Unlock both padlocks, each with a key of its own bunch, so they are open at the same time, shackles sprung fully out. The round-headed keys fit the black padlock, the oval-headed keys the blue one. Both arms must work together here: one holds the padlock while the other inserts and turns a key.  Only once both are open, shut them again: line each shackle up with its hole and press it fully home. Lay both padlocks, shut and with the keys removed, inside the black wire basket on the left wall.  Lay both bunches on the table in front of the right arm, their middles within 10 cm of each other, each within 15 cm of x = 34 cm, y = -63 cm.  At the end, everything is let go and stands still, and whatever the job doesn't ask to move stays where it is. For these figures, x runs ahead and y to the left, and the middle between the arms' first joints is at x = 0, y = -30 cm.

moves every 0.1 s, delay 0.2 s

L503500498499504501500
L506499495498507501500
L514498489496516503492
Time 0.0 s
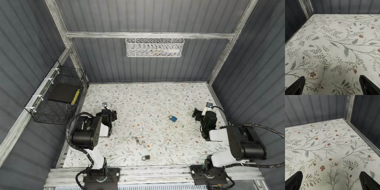C549 R611698385523534591597503474094 L436710389473545585596510526094

L520494486496524504492
L527489482495532506487
L534489479494539507491
L540492475491544508487
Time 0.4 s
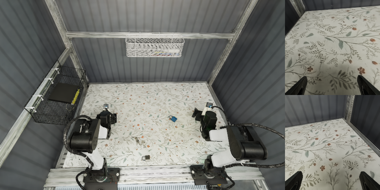C549 R611698385523534591597503474094 L441710383489550586599514505081

L543496471490547508492
L544499468488548508488
L545500467488549508491
L545496468489550507487
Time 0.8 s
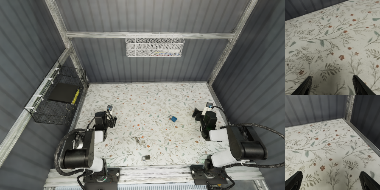C549 R611698385523534591597503474094 L449708376515557581593519469068

L544492467490550506492
L543492464489549506488
L542492461489549505491
L542493459489549505487
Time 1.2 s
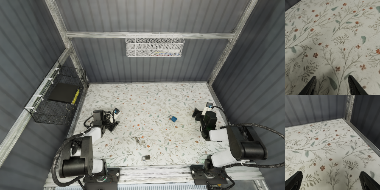C549 R611698385523534591597503474094 L459708369541568561569520430052

L543496456487549505492
L542497453486548504488
L540495452486547504492
L537495453486545503487
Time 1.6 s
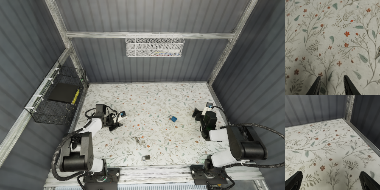C549 R611698385523534591597503474094 L470706361555577531529517406037

L535495453486543503491
L530501457487537502491
L526507461488531502495
L519514468490521501500
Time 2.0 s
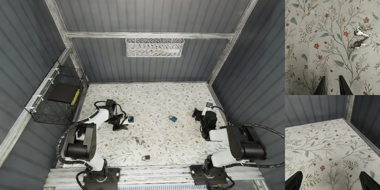C549 R611698385523534591597503474094 L481706352556583498486507401023

L515517476492514501500
L509515484495508500500
L507514487496504500500
L503509489496502500500
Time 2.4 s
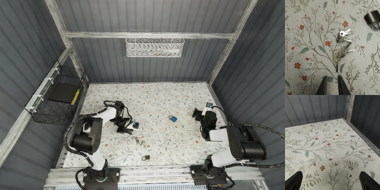C549 R611698385523534591597503474094 L487711346554583484468502405020

L502505491496501500500
L501502492496501500500
L501502491495501500500
L500502490495501500500
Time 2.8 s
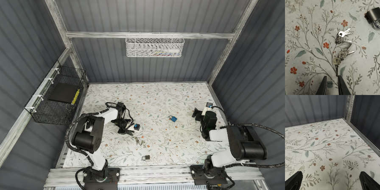C549 R611698385523534591597503474094 L487713346553583484467503406020

L500501490495501500500
L500500490495501500500
L500500491496501500500
L500500493496500500500
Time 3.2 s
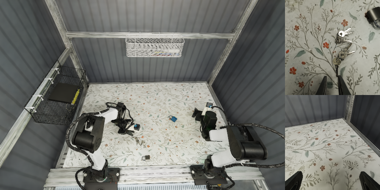C549 R611698385523534591597503474094 L487713345553583482467501406020

L501499495
L501499497
L501499499
hold
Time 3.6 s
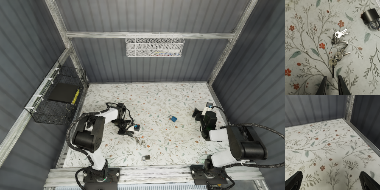C549 R611698385523534591597503474094 L487714344552583480466498406020

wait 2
L501503501
L501507501500501499500
L500514500
L500518502
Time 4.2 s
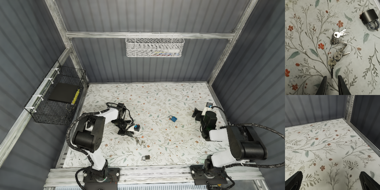C549 R611698385523534591597503474094 L487714343552583479466497406020

L501518503503501498500
L502515505504501498500
L503512506504501498500
L503510507504501498500
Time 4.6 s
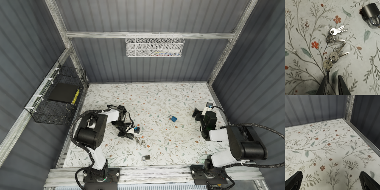C549 R611698385523534591597503474094 L487720341552582476466495406020

L502509506504501498500
L500511505504501500500
L499509504503501500500
L499508504503500501500
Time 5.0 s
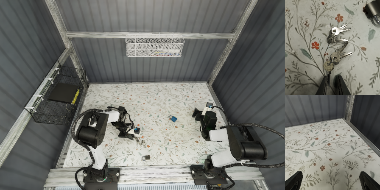C549 R611698385523534591597503474094 L488721342554581477465497406020

L498508503
L497508503502500502500
L497508502502500502500
L497508502502500503500
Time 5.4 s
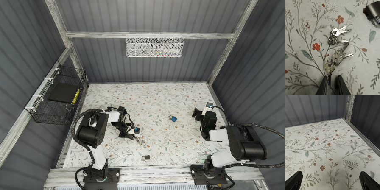C549 R611698385523534591597503474094 L488721342555581477465497406020

L496508502502500503500
L496508502502500503500
L496508502502500503500
L496508502502500503480
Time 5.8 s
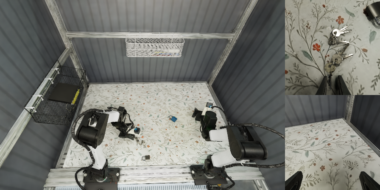C549 R611698385523534591597503474094 L488721342555580478465498406020

L496508502502500503480
L495508499500500504494
L494508498500500504500
L494508498500500504500
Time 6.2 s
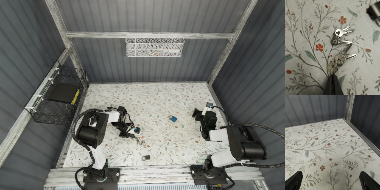C549 R611698385523534591597502474094 L489721343556580479465500406005

L494508499500500504500
L494508498500500504496
L494508498500500504496
L494508498500500504496
L494508498500500504496
L494508498500500504496
L494508498500500504496
L494508498500500504496
L494508498500500504496
R494499502500496498500 L494503498500500504496
R489499504500493495500 L494498498500500504496
R475498509499484490492 L494486499500500504496
R463496513500476485492 L495473499500500504496
R446490517502466478486 L496457503500500504496
R436484521505459474490 L500443512503500501496
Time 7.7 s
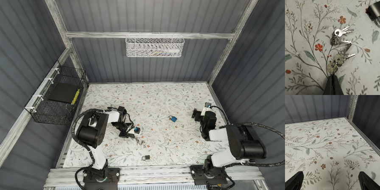C549 R607700385517536592599496483086 L488721342554581477465497406005

R429478521509454471486 L506439523504500499496
R426476519512452470491 L509442528503500498496
R425478511515451470487 L515448539502500496496
R424479505517451470491 L519454547501500495496
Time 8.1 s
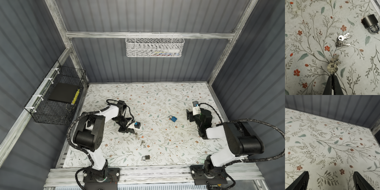C549 R588699390488535593593472523069 L490706349555582481465502406005

R425480498521451471486 L524462549500500493496
R425480494523451473491 L528463547501500492496
R427482487526452474486 L528465535500500492496
R429481482529452476491 L528467525500500492496
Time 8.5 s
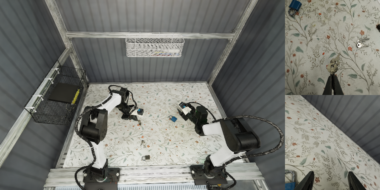C549 R567695391454531583563445555052 L495696368557581484465506406005

R432482476531453479486 L522474509499500494496
R435482473533453481491 L518480501498499495496
R438482468535454484486 L512483498498499495496
R441482465537455487491 L509484500499499495496
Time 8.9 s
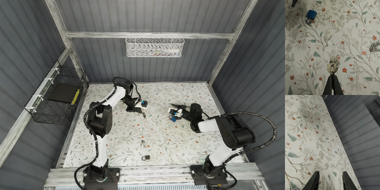C549 R547691386426525563522420556034 L502692374559579484464508407005

R446486464535458490486 L506484502500499495496
R450488465533461492491 L506485503501499496496
R454490473528468495494 L506484503501499496496
R458493479522474497500 L506484503501499496496
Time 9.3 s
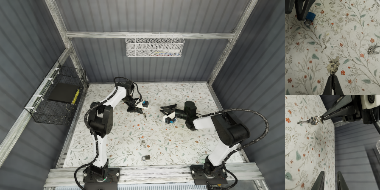C549 R529687376407517533492404526017 L503691373559579483464507407005

R465499488514482498500 L505487503501499496496
R470502495508488498500 L503492500
R478502499504493499500 L502495499
R484502500502496499500 L501496500
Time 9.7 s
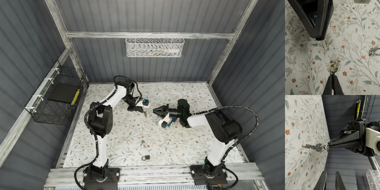C549 R518686374403515519487401509016 L504689374562577484466508406005

R490502499 L500497500
R494501500 L500497500
R495500501 L500498501
R496500501 L500498501
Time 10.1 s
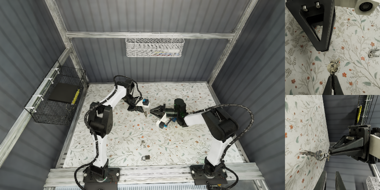C549 R516686373403515517486401507016 L504689374562577483466507406005

R496500501 L500498501
R496500501 L500498501
R496500500 L500498501
R497501499 L500498501
R499502500 L500498500
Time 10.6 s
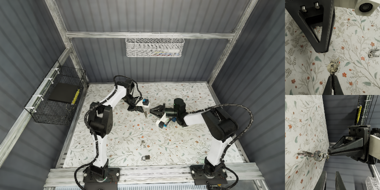C549 R515686374403515517486401506016 L504689374562577484466508406005

hold
hold
hold
hold
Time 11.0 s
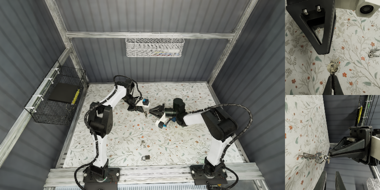C549 R515687373403516516485401507016 L504688374562577484466508406005

hold
hold
hold
hold
hold
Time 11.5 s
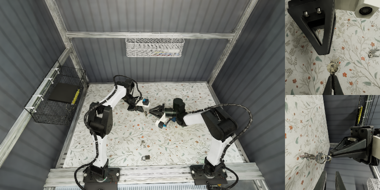C549 R514687373403516516485401507016 L504688374562577484466508406005

hold
L502501499
L504500499
L508498498
L511497498
L513496498
L514496498
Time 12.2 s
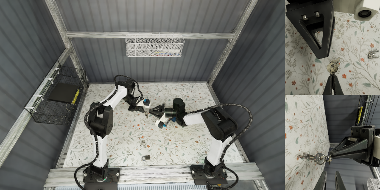C549 R514687373403516516485401507016 L506688372562577483465507407005

L512496501
L510496502
L505498504
L502498505
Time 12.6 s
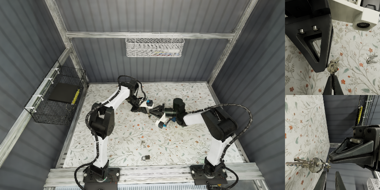C549 R514687373403516516485401507016 L510687370562576482464506407005

L500499505
L500499505
L500499505
L500499505
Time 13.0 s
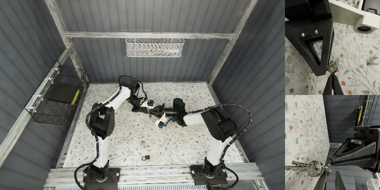C549 R514687373403516516485401507016 L511687370562576482465506406005

L499499504
L499499504
L499499503
L499500502
